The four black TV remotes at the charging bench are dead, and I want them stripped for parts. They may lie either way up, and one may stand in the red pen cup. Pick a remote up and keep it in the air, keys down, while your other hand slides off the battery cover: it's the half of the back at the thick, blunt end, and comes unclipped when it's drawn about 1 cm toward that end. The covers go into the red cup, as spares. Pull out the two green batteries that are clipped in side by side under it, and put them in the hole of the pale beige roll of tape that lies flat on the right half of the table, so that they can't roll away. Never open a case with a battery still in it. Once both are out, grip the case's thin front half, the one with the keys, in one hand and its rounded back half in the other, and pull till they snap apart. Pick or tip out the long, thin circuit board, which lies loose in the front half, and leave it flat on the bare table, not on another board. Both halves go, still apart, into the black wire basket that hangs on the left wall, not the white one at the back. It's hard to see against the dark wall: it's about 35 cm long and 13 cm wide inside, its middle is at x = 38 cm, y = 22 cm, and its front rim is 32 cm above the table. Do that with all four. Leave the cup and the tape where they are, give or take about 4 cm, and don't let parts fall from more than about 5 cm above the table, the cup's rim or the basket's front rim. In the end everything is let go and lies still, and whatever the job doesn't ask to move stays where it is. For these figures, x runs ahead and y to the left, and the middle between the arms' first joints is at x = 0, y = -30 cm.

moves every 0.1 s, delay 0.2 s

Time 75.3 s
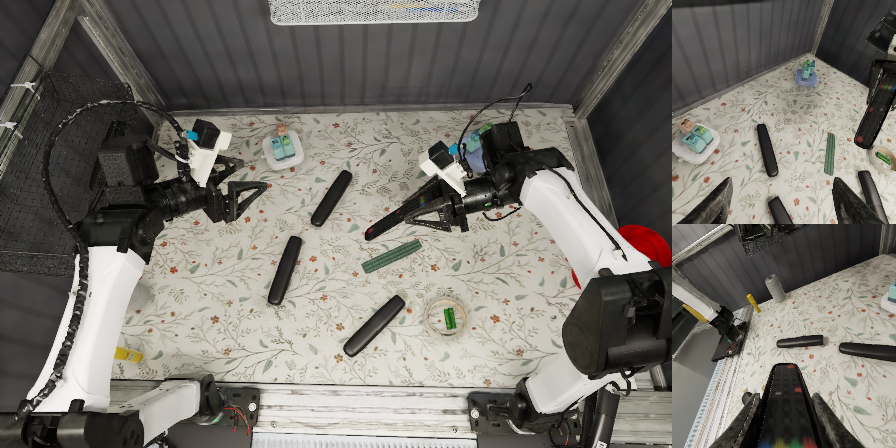C565 R523661327405531492505539592035 L459644339575541552562485423068

R499490496506498498490 L544524482498519490505
R499491496504499498490 L543524483497519491500
R499491496503499498490 L543526484497519491500
R499491496 L544527484496519491500
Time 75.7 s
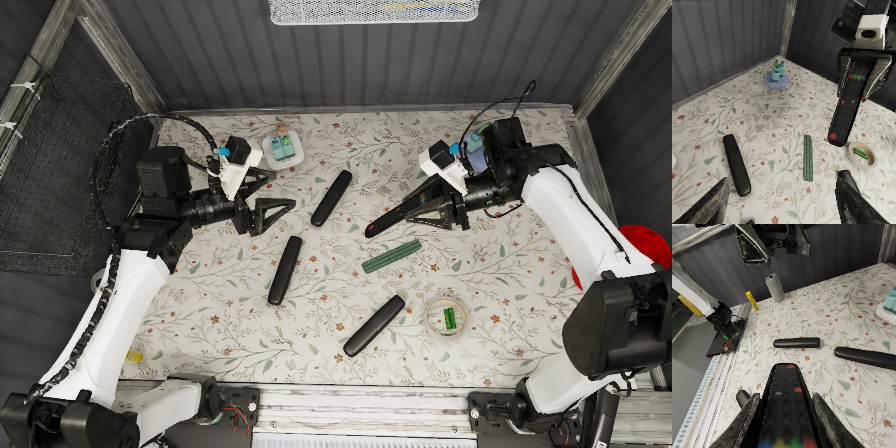C565 R523659328406532492503532595035 L472649335585535540548482414072

R499491496 L540525484496518491500
R499491497 L541523484496519491500
R499491497 L541522484497520491500
R499492497 L537520484497518492500
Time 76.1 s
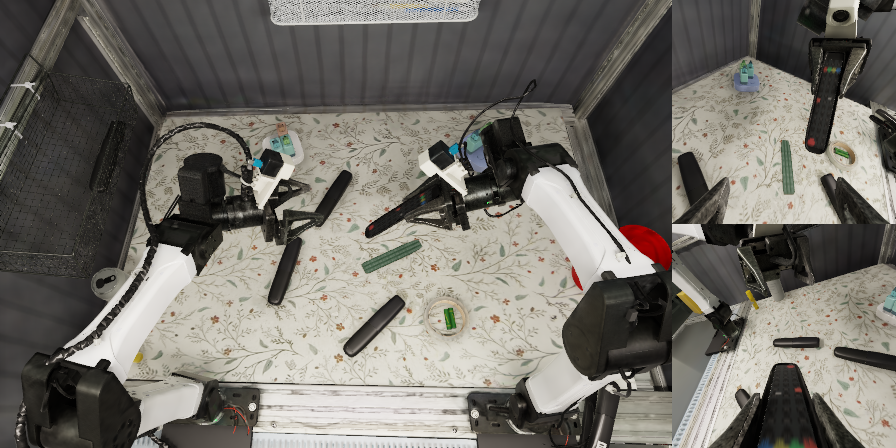C565 R523659327406533492503531595035 L484656332593529525532478408072

R500495497 L535520483496518492500
R500498499 L534517483496518492500
L530515484496518493500
L526514485496516494500
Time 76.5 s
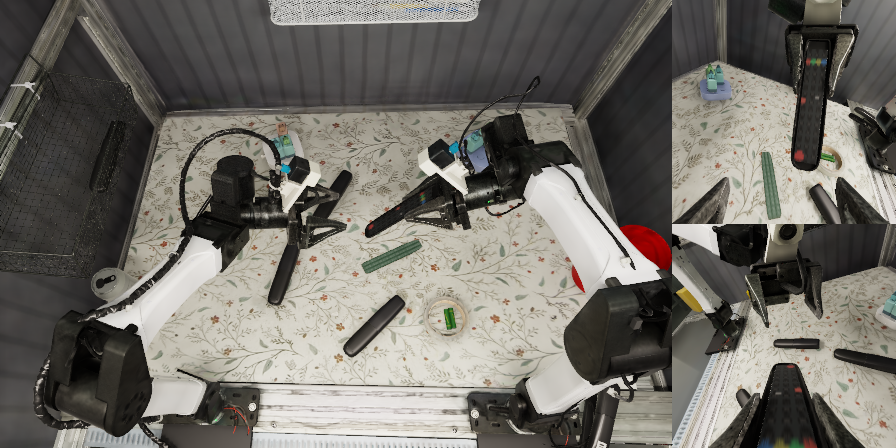C565 R523656327406534492503529596035 L496661330597522510515476404072

L518508487497513496500
R500502501 L514502489498510496500
R500502501 L515501490498508497500
L518504490498506498500
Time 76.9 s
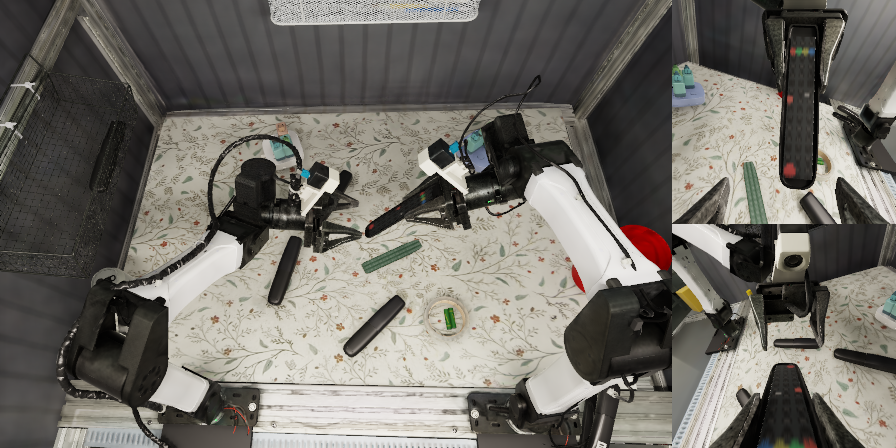C565 R523656327406534492503529596035 L503664328599517498503473404072

L515506491497505500500
L514507492496504500500
L513507495496502501500
L513509496496502501500
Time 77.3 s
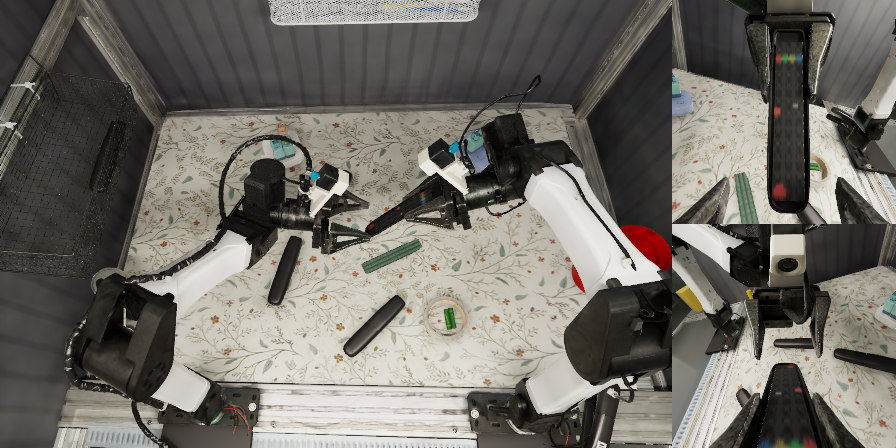C565 R523656327406534492503529596035 L507663326599514494498475403072

L511510497496501501500
L510510498496501501500
L510510498497500501500
L509509497497500502500
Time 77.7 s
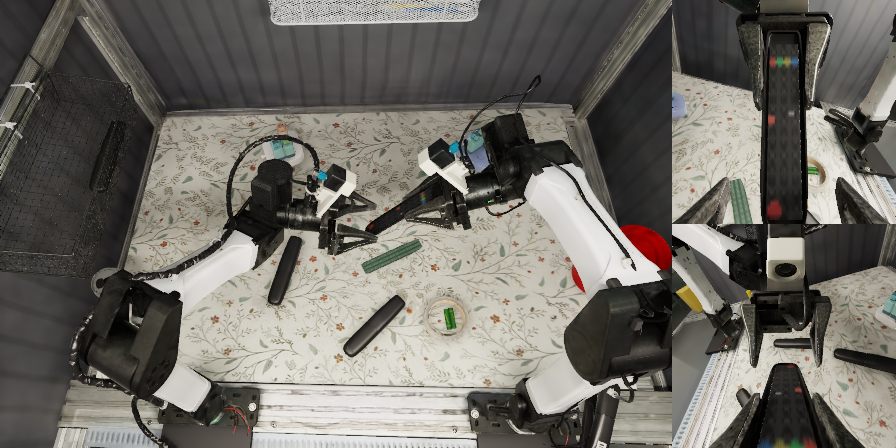C565 R523656327406534492503529596035 L510663325599514493496474403072

L509509497497500502500
L509509498496500502500
L507510498496501502500
L505510498496501502500
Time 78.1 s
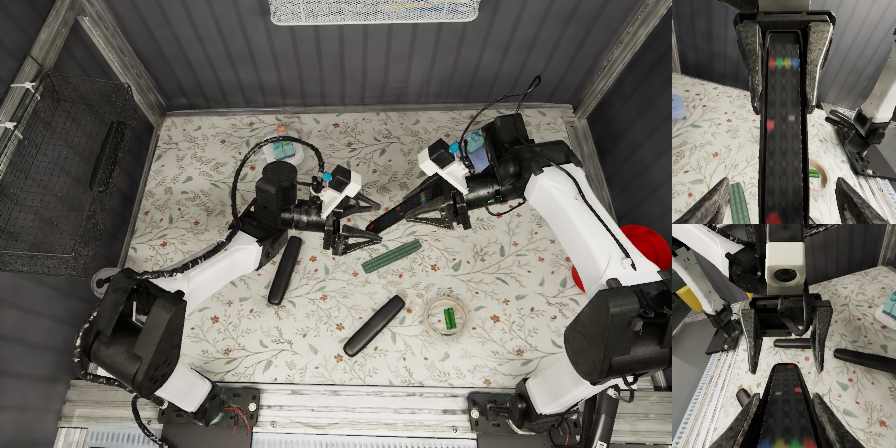C565 R523656327406534492503529596035 L512664325599514493497475403072

L503510498497501502500
L503509497497501502500
L503509497497501502500
L503509497496501502500
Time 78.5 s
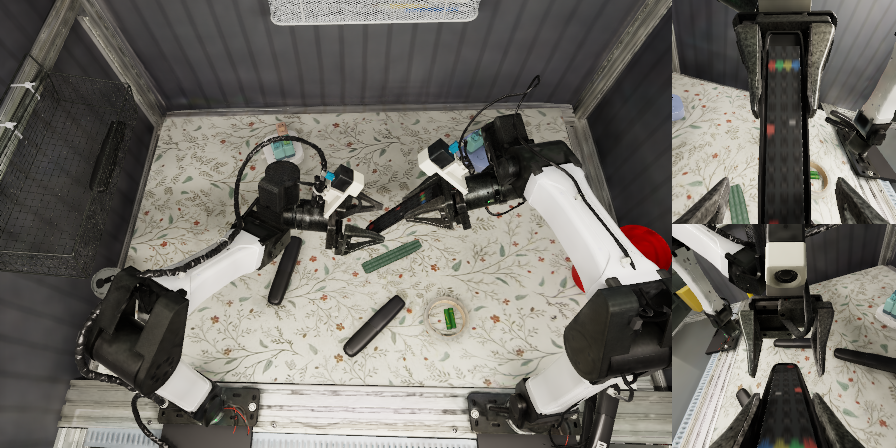C565 R523657327406534492503530595035 L513664325599514493497474403073

L502509497496500502500
L501507498497500501500
L500505498
L500505499
L500505499
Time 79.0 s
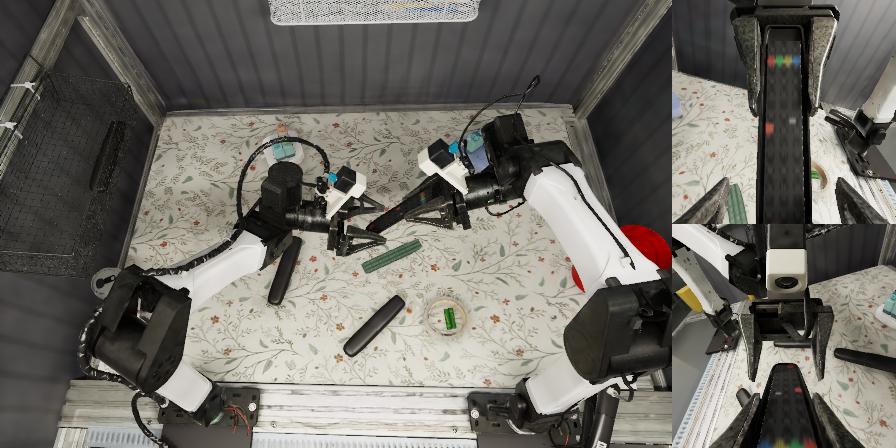C565 R523657327406534492503530595035 L514665325599514492496473404073

L499504499
L499503498
L499502498
L499502498
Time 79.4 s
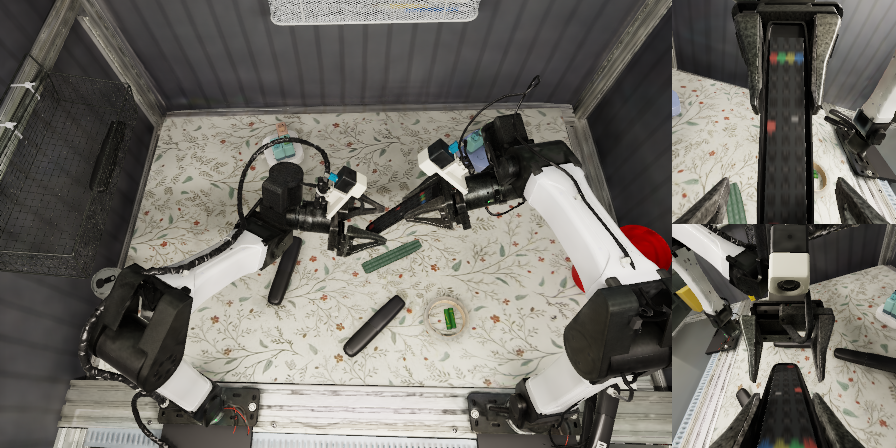C565 R523657327406534492503530595035 L514665325599515492496472404073

hold
hold
hold
hold
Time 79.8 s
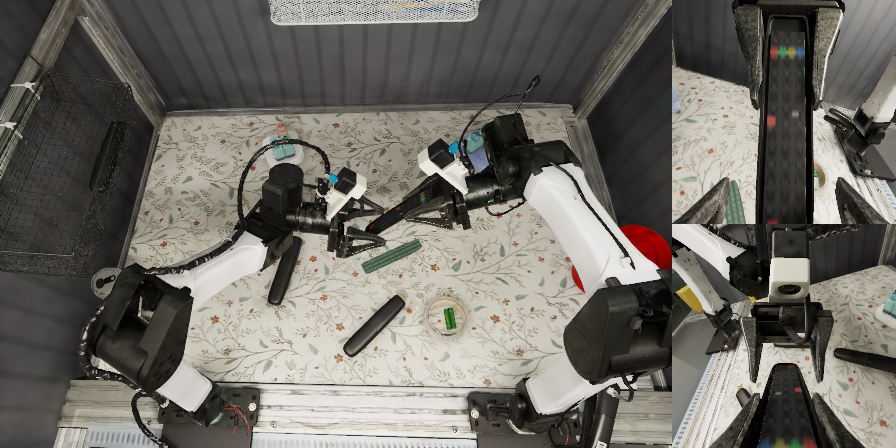C565 R523657327406534492503530595035 L514666325599515492497471404073

hold
L500498500501500500460
L500498500501500500460
L500498500501500500460
L500498501500500500465
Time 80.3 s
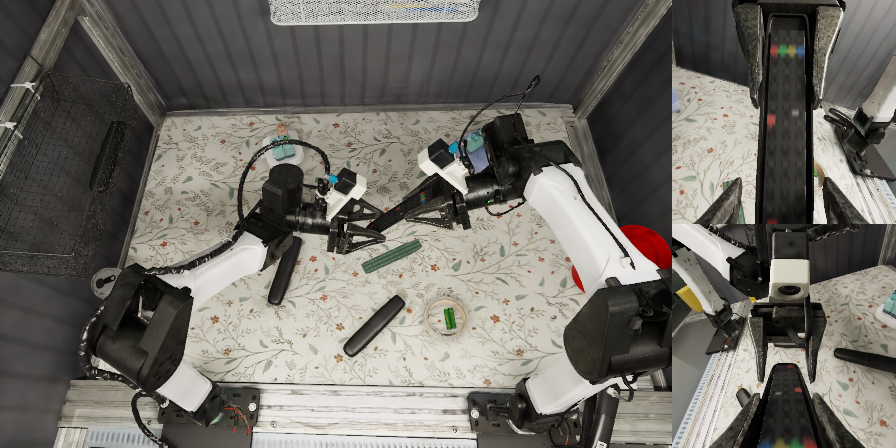C565 R523657327406534492503530595035 L514667325599515492497471404045

L500498500501500500467
L500498500501500500467
L500498501501500500467
hold
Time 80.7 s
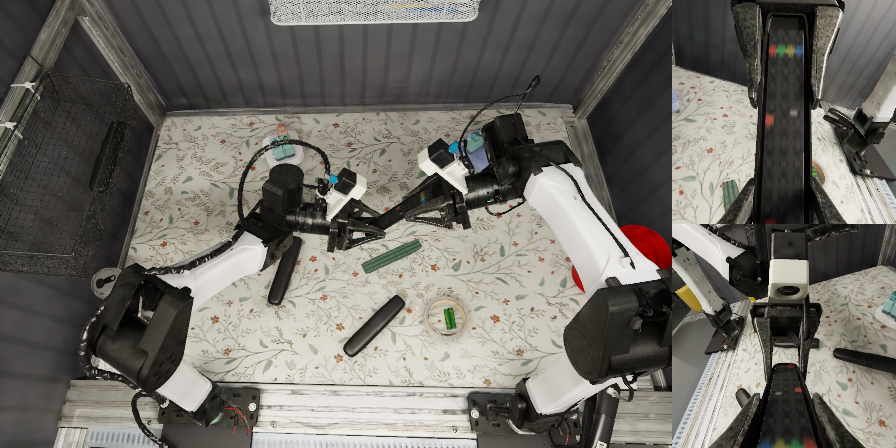C565 R523657327406534492503529596035 L514667325599515492497471404035

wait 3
R500500499500500500521
R500500499500500500521
R500500499500500500519
L500497501
L500496501
L500496501
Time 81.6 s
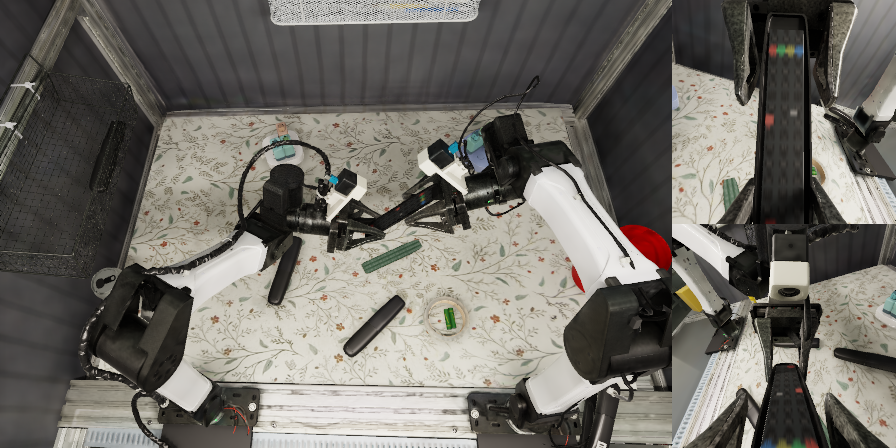C565 R523657327406534492503530595055 L513667325598516492497470405035

R507500500 L500497500
R514501499 L500497500
R523503499 L500498500
R530504500 L500498500
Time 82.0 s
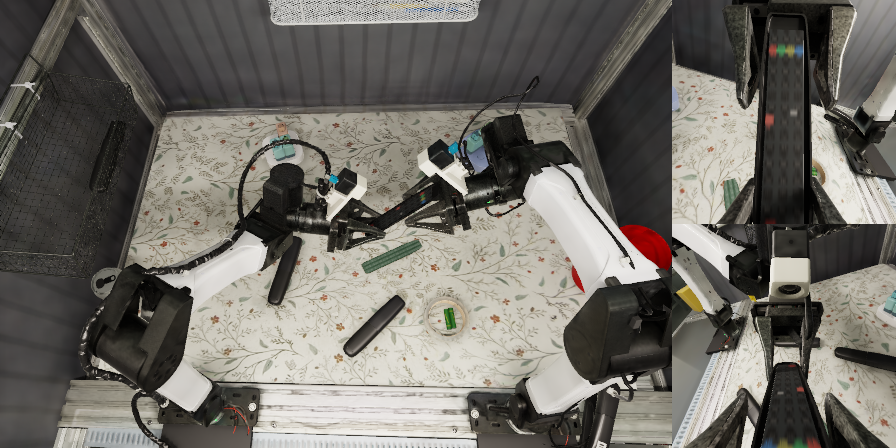C565 R523657326406534492503530595055 L514667325598516492497471404035

R524502500500502499500 L492496501501496500490
R514498499500505498500 L483495501501492501490
R508496498499509495500 L470492501501486503490
R508497497498513492500 L459493501500482505490
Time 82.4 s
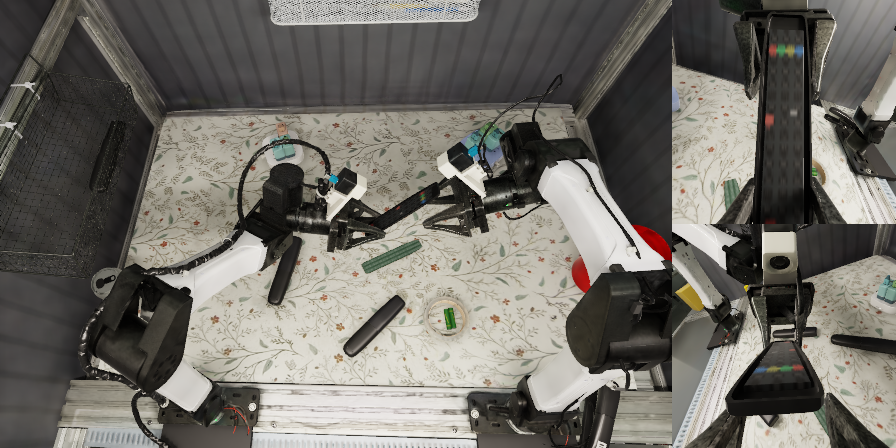C565 R531660327407535494506533594055 L513666325599516493498472404035

R509495501499514491500 L461499503499482506490
R510497504499515490500 L461503503497482507490
R511501507498516490500 L460508503495482509490
R512504508497516490500 L460510502494482509490
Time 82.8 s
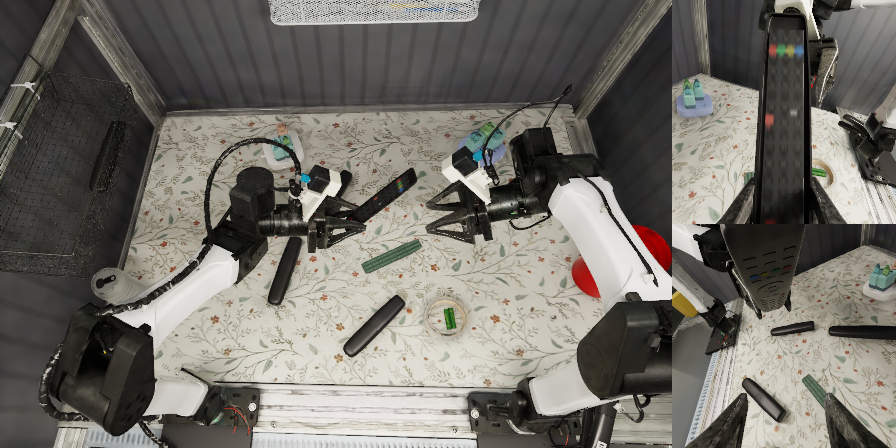C565 R533659324408539501516537591055 L503658325598516509512478403035

R513503508498517489500 L457507501494482509490
R514501509499518489500 L457507499494482509490
R514501508499518489500 L457508499493482509490
R514501508499518489500 L456508499492483509490
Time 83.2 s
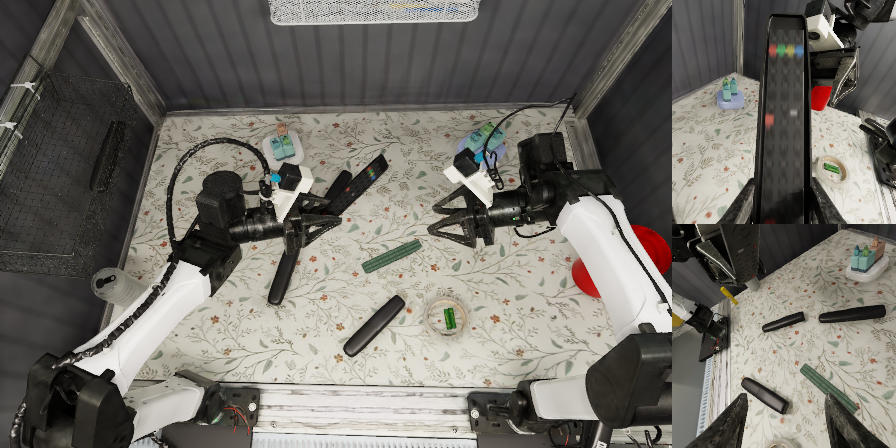C565 R535661323412547510531542585055 L491653326594520526530481406035

R515502508499518489500 L456508498492483509490
R515503508499518489500 L455506499492483509490
R515503508499518489500 L456500498493483509490
R515502508500518489500 L456494498494484509490
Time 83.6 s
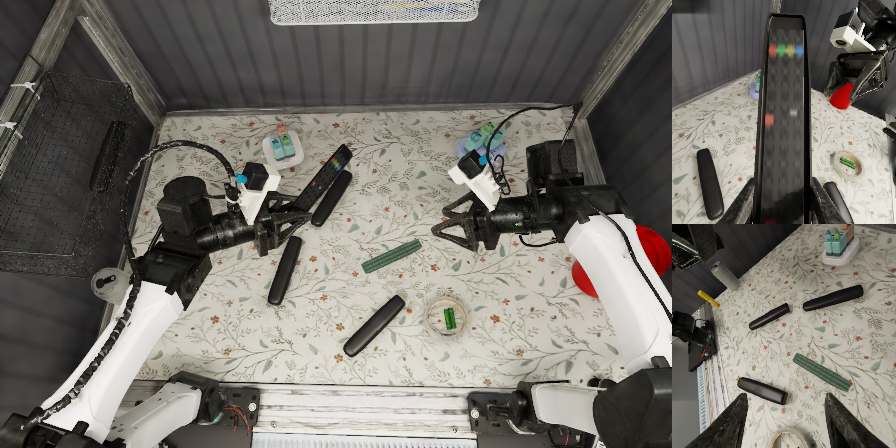C565 R538662323419555519548543577055 L478650327587527542547483414035

R515501508500518489500 L456493497494484509490
R512499508501513491500 L469501497493489507490
R512499508502514491500 L469503496492489507490
R513500508501514491500 L466503496492488507490
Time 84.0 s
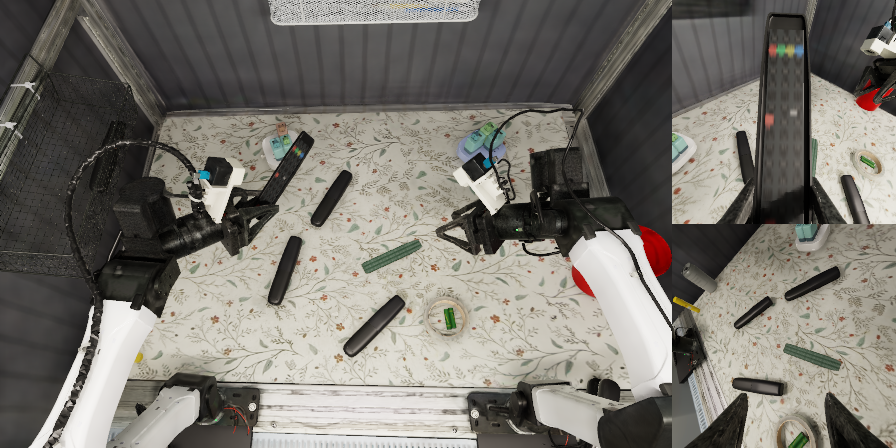C565 R541664322427563527562543566055 L464644327576532556563487423035

R514500506501516490500 L458497497493485508490
R512497507503513492500 L468498496494489506490
R513498507502513491500 L469498495494489506490
R514499507501514491500 L466499495492489506490
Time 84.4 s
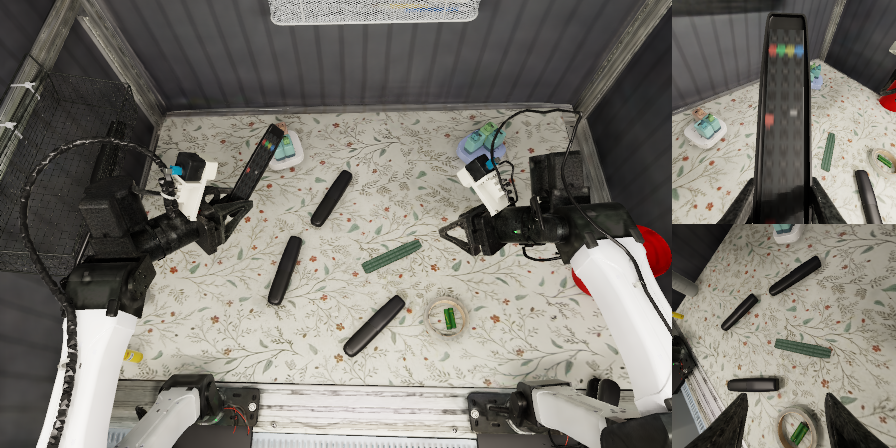C565 R543665322435569532572541556055 L454640327566538565573490432035

R515500506501516490500 L458496495492486507490
R513498505502513491500 L469499496493490505490
R514498504502514491500 L469503497492490505490
R516499505501515491500 L466506497490489505490
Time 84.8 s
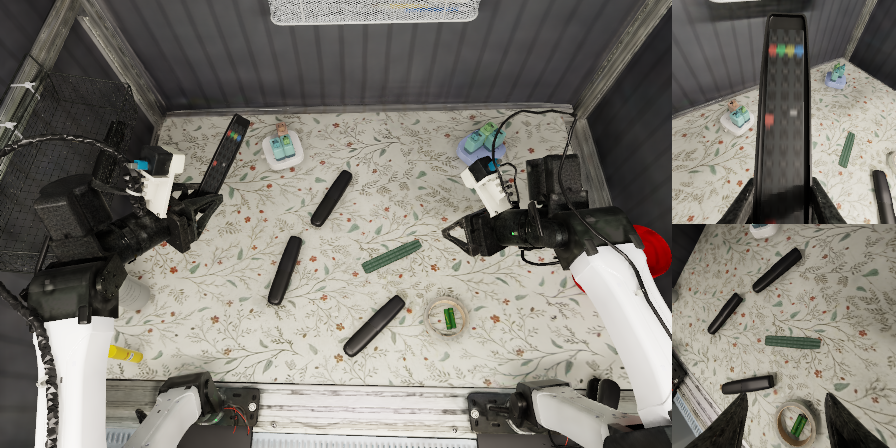C565 R546667322444575535580538546055 L443634327554542573581495442035

R517500504500517490500 L457500498490486506490
R515498505501513491500 L469502497491490505490
R515498505501514491500 L469504496491490505490
R517498505501515490500 L466506496489489504490
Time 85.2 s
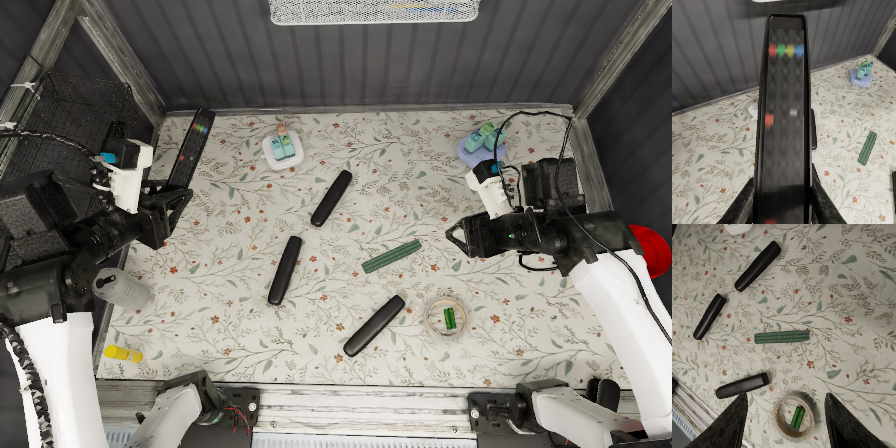C565 R548668321453580538587535535055 L432630327542547578588499453035

R517497505501517490500 L457502496489486505490
R519496505501518489500 L454501496489485506490
R520495505501519489500 L455503495488485506490
R520494506501518489500 L457505495488485505490
